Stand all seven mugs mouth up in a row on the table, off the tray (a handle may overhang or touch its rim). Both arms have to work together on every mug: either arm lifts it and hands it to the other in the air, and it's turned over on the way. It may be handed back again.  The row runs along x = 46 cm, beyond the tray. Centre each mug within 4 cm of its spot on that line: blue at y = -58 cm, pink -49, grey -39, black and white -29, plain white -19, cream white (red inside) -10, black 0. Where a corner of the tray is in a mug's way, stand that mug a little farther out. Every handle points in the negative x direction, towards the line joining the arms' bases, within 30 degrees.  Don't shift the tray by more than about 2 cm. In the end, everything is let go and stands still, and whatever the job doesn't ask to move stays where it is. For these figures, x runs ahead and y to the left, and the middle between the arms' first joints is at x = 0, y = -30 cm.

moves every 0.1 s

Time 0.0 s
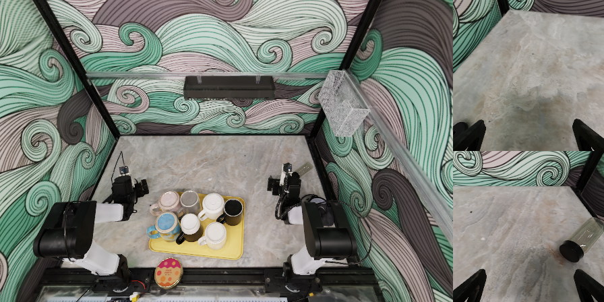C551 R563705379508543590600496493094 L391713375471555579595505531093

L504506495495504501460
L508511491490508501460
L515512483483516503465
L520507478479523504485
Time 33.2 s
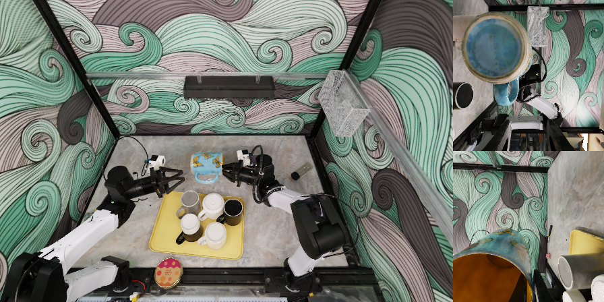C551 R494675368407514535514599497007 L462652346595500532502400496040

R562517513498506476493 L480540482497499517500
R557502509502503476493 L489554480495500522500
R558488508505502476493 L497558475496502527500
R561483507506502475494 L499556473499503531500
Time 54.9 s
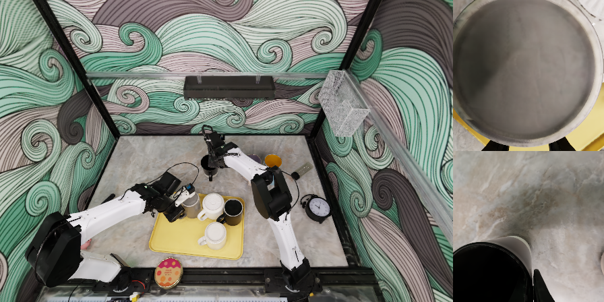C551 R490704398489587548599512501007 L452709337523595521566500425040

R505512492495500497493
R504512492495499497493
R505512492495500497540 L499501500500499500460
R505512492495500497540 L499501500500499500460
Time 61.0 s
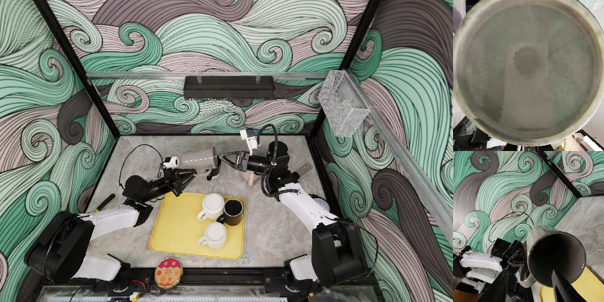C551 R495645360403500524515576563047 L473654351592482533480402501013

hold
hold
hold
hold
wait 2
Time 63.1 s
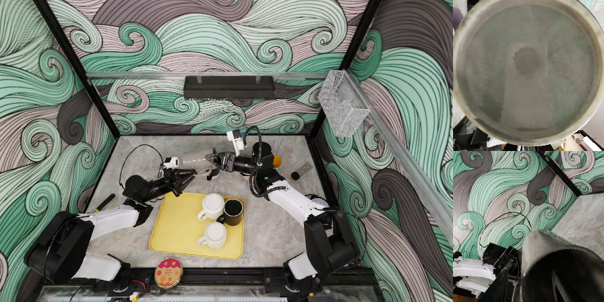C551 R484648362403502525517577561047 L473655351593482533481402502013

R498496498
R498496498
R499497498
R500498499
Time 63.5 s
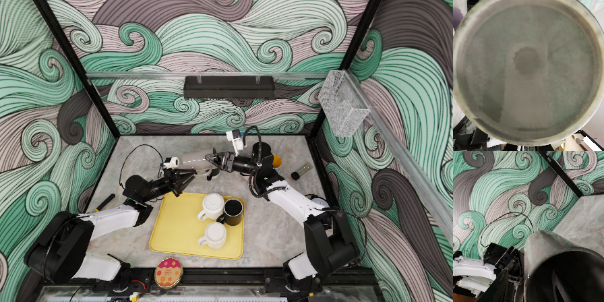C551 R483647362403501525516576562047 L473655351593482533481402502013

hold
hold
R500500500500500500460
R500500500500500500460
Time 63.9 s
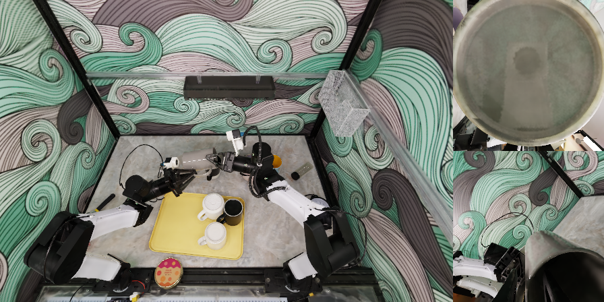C551 R483647362403500525516576563019 L473655351593482533480402503013

R500500500500500500472
R500501500499500500490
R500502501497501500492 L500502502502498501490
R500503502496501500492 L500503502503498502490
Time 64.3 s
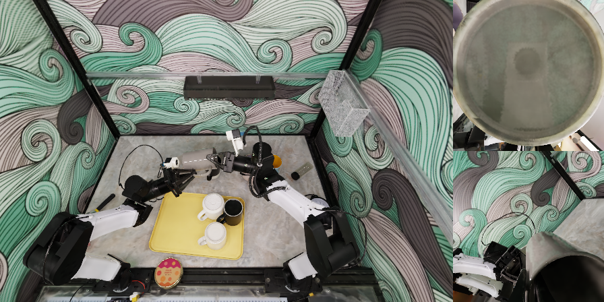C551 R483646361403499523515574566009 L473654351593482533479402504013

R500503501496501500492 L500502502503498502490
R500503501496501500492 L500502502502498502490
R500503501496501500492 L500502502502498502490
R500503502496501500492 L500502502502498501490
R500503502496501500492 L500502502
R500503502496501500492 L500502502
R500503502496501500492 L500502502
R500503502496501500492 L500502502
R500503501497501500492 L500502502
R500503501497501500492 L500502502
R500503501497501500492 L500502502501499501535
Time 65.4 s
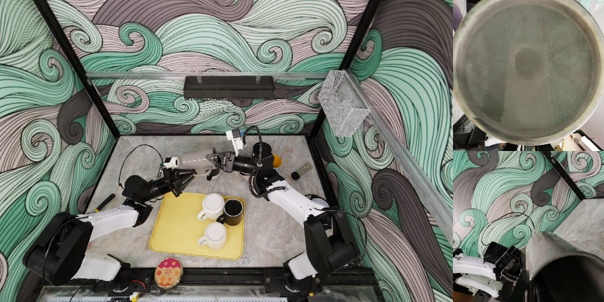C551 R483647361403500524516575564009 L473654351592482534480402501017

R500503501497501500492 L500502502501499501535
L500503500498501500526
R500489495510497501492 L502506498490504499500
R500487494513496501492 L502505498489505498500
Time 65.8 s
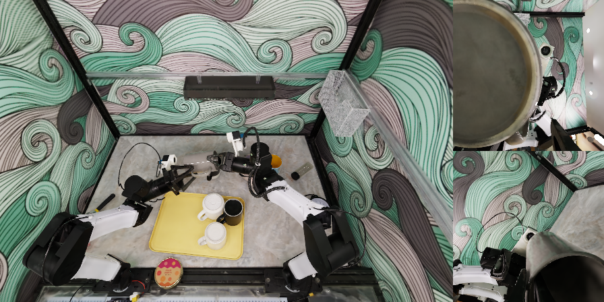C551 R483650363404504528519583553008 L473653352591481536483402491047

R500488494513496501492 L501505498488505498500
R500488494513496501492 L502505498488505498500
R500488495511497501492 L501505498489504498500
R501489496509498502492 L501505499490504498500
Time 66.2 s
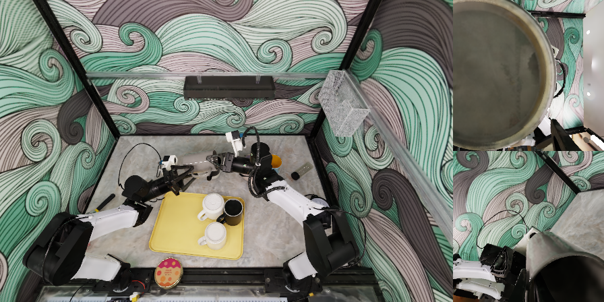C551 R483649362403503525518579559008 L473653351592481535482402495047

R504492496505497502492 L499504498492503499500
R507494494502496501492 L498504497494503499500
R518501497499498497492 L493504494497503500500
R530508501497501494492 L488504491498503500500
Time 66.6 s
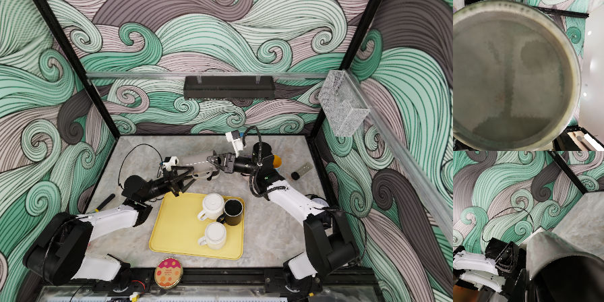C551 R485648361402502521515576563008 L472654350593482532481402500047

R533517505496505487492 L480506490
R529525505495506481492 L476508487499501500500
R519531502494504475492 L475508491499499500500
R514530502494503472492 L477508495499497501500
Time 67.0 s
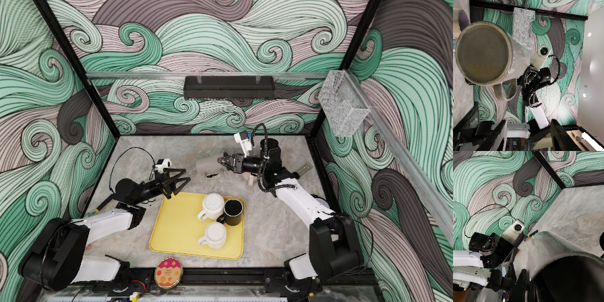C551 R493655364405518526531572562008 L465656349593483533481402502047

R513530499495502468492 L475506503499494501500
R514535497494502464492 L471505509498492502500
R516543495491502460492 L465504515498489502500
R518549493489501457492 L463504518497487502500
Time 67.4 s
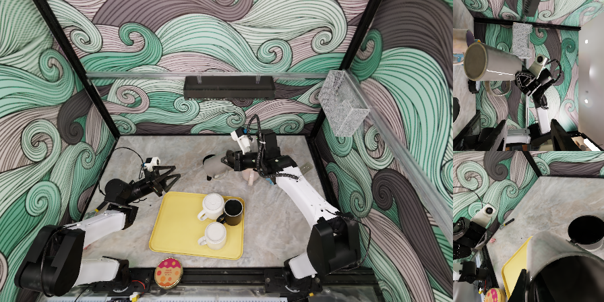C551 R496659367416545531554557562008 L455654353589483542482402498047

R520548491488500454492 L466503518497488502500
R523544492489500453492 L470502516497489502500
R524539497491500452492 L477500513499491502500
R524536500492500451492 L482498510500493502500
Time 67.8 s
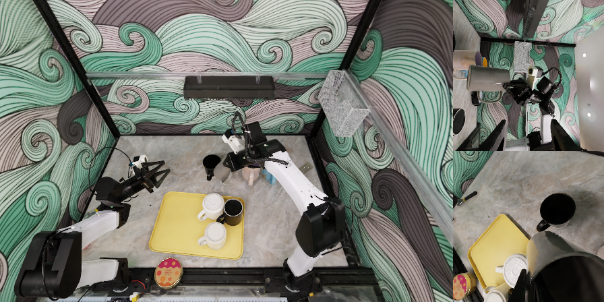C551 R498667369438573529571536561008 L446654358584484552483402499047

R517537508495499454492 L489499506501495502500
R511537515497497457492 L493500504500497501500
R504547525498497468492 L496501502
R500554533498497478492 L497500501
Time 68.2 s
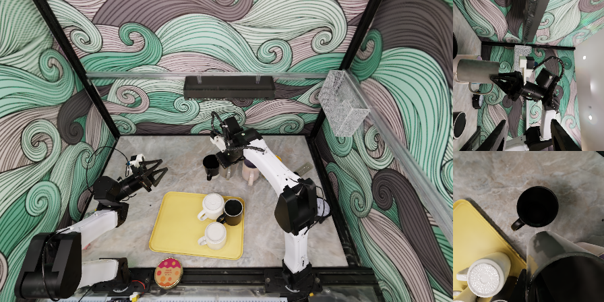C551 R495678380468590529575505566008 L444654359583485554483401498047

R507559532495500486492 L497500501
R511556531494502490492 L498500501
R512541523495503493492 L498500501
R513527518497503495492 L498500501
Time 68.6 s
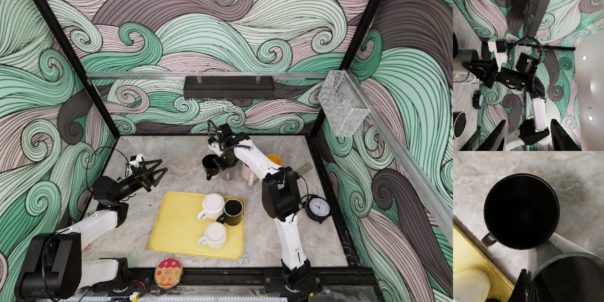C551 R494697389475594525574502567008 L444654359583485554483401498047

R512511509498503496492 L498500501
R510502501497502496492
R509500497497502496492
R510501495496503496492
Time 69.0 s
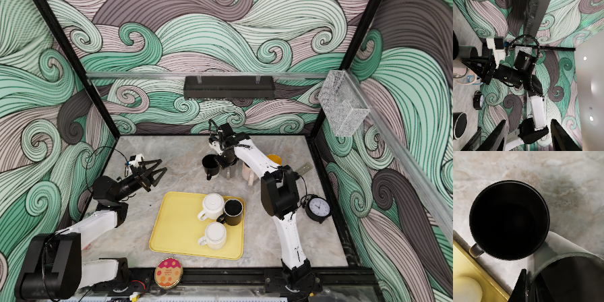C551 R495698392475593527574501567008 L443654359582485555484401498047

R510503493495503495492
R511503493495503495492
R510504492494503496492
R509505491494502496492
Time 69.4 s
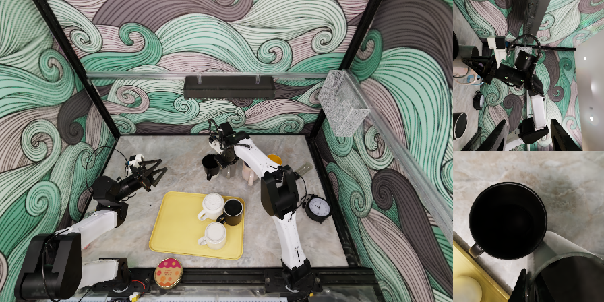C551 R495697392476593527574500567008 L443654359582485555484401498047

R509506491494502497492
R507506493496502497492
R504503495497501499492
R502502498
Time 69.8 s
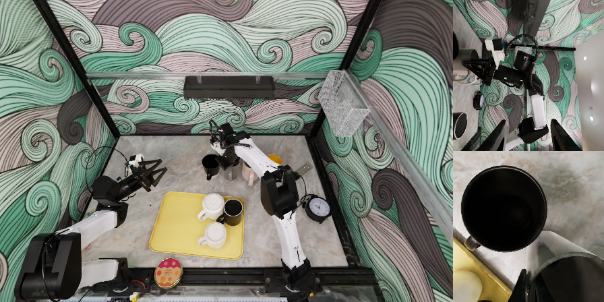C551 R497699391479595524575500566008 L443654359582485555484401498047

R500501499
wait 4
R498502502501500501492
R497503505
R497507504
R498511504
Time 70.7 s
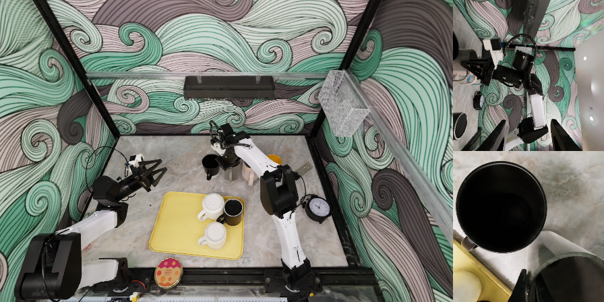C551 R497700391479595523576501565008 L443654359582485555484401498047

R499511502
R500512500501500500492
R501510499
R500505500
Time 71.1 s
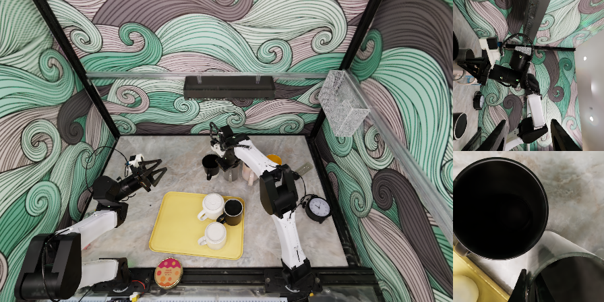C551 R497702391479595524576501565008 L443654359582485555484401498047

R500504499
R500504498
R500503498
R500503498
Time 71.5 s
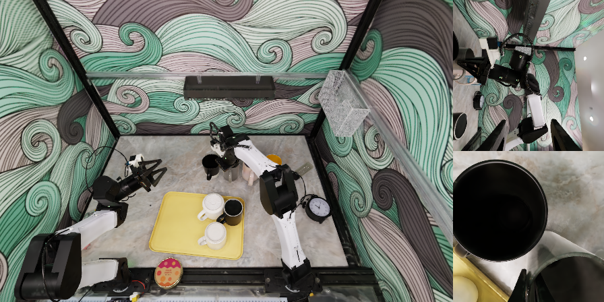C551 R497702392479595524576500565008 L443654359582485555484401498047

R500503497
R500503497
R501504497
R501504498
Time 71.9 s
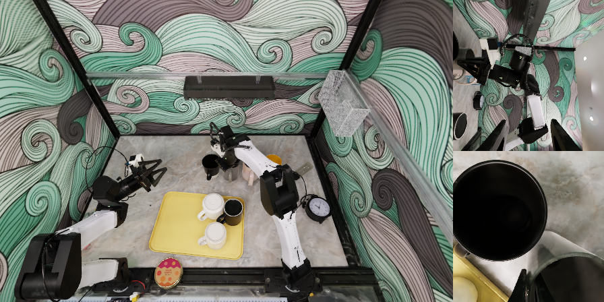C551 R497702391478594525576500565008 L443654359582485555484401498047

R500503498
R500503498
R501504498498500499520
R501503498498500499520
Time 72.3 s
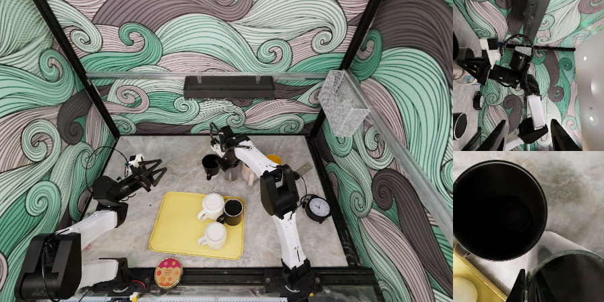C551 R497702391478594525576500565019 L443654359582485555484401498047

R501503498498500499516
R501503498
R501503498
R501503498
R501502499
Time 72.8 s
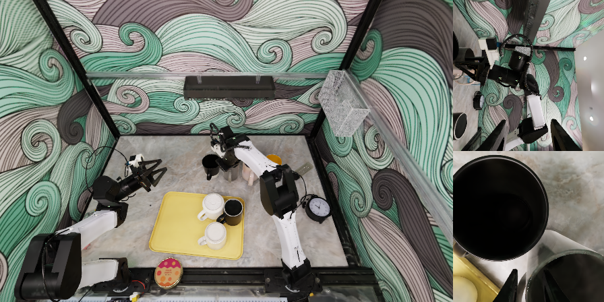C551 R497703391479595524576500565027 L443654359582485555484401498047

hold
R501496497499500499500
R502491495498500499500
R502483496
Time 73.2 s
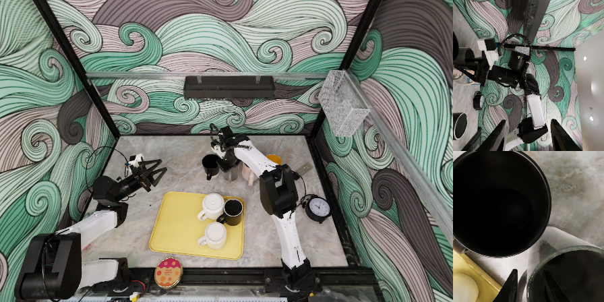C551 R498703390480596522576501565027 L443654359582485555484401498047

R502475497
R502473497499501499500
R504474495498502499500
R504475491496512498500
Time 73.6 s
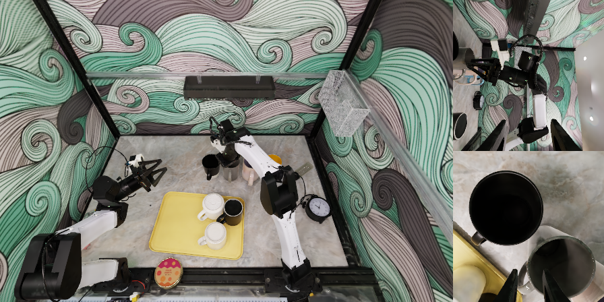C551 R498694390480595523577501564027 L443654359582485555484401498047

R503474488495522497500
R493479476495534497500
R483485463494541497500
R475497449493545497500
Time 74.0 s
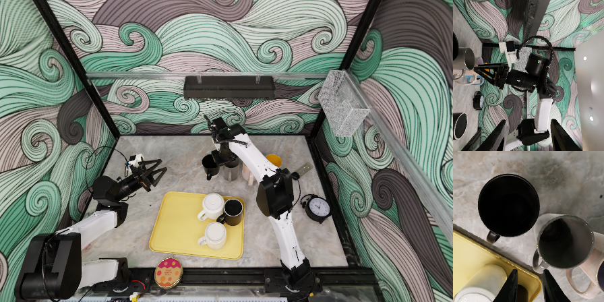C551 R494689384489597522592501540027 L443654359582485555484401498047

R475497445495548498500
R479499446497550499500
R484501445497552499500
R486500443499553499500
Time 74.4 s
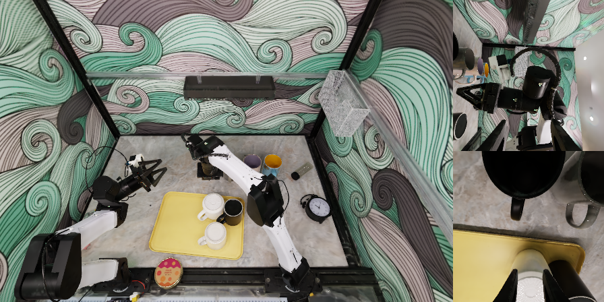C551 R483692366501598518600499498027 L443654359582485555484401498047

R486497443500553499500
R488498441501552499500
R490499440502551499500
R493500443502545498500
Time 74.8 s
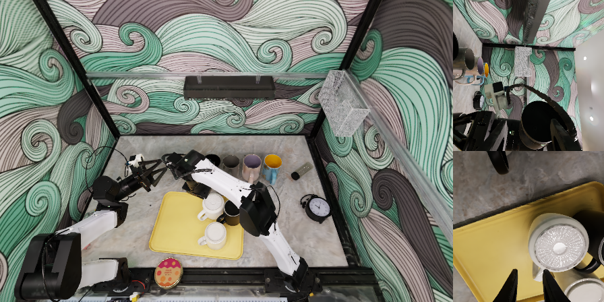C551 R474694347508599514589499455027 L443654359582485555484401498047

R494499446503539498500
R498495459503528498500
R502494469503520498500
R508493483502512497500
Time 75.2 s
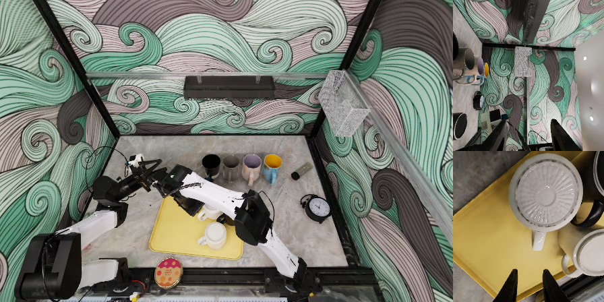C551 R469695334511599513575500434027 L443654359582485555484401498047

R511493491502508497500
R512492495502504497500
R511492496502502497500
R511492496501501497500
